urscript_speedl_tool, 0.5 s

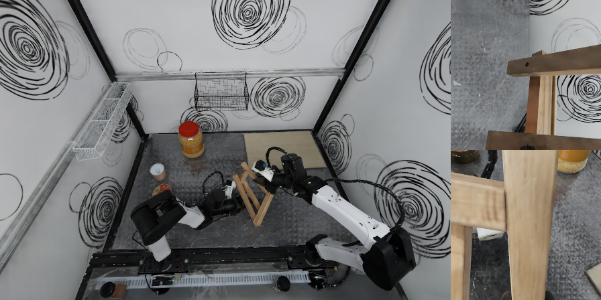R 129 691 415, -71 56 41, 42 -13 90, 18. L 103 782 349, 93 25 29, 26 -96 -2, 0. Camera 895, -1 77 64, 100 1 0

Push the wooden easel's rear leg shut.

speedl(in_tool([-0.004, -0.001, 0.001, 0.00, -0.01, 0.00]), a=5) # right
rq_move(255) # right
speedl(in_tool([0.004, 0.000, 0.000, 0.00, 0.01, 0.00]), a=5) # left
rq_move(255) # left
